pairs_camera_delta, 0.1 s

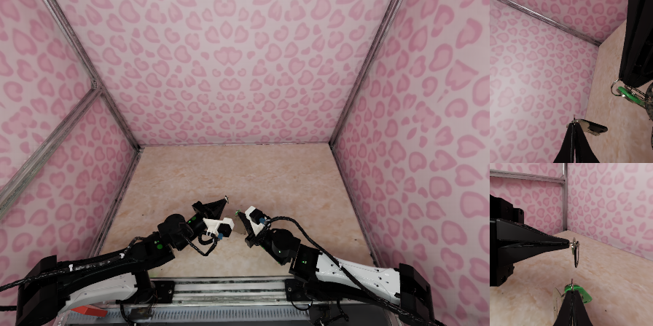R -11 179 695, -70 -51 50, 71 -56 43, 1. L -77 136 705, 68 -54 50, 26 81 52, 2. Camera 885, -1 -64 -77

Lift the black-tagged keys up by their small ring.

R: position x=-10 y=-15 z=-10 rotation rx=+1.0 ry=-3.3 rz=+0.5 grip=-1 | L: position x=+0 y=-4 z=-8 rotation rx=+5.4 ry=+1.0 rz=+0.4 grip=-2
